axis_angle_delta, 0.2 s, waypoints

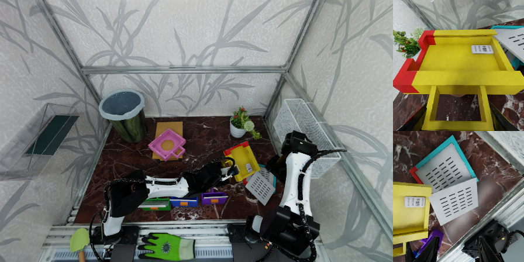R 191 -400 215, 10 -6 -99, -80 -59 -4, 45. L 260 -210 145, 61 -68 -41, -77 -40 -49, 64. Camera -116 -58 893, 64 -1 -77, -1 -100 0

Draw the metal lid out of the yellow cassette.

right position: 2.1 -1.6 1.4; rotation: -0.45 -0.84 -0.31 7.4; gripper: 4.4
left position: 0.6 3.2 3.7; rotation: -0.58 -0.48 0.66 1.1; gripper: 5.0
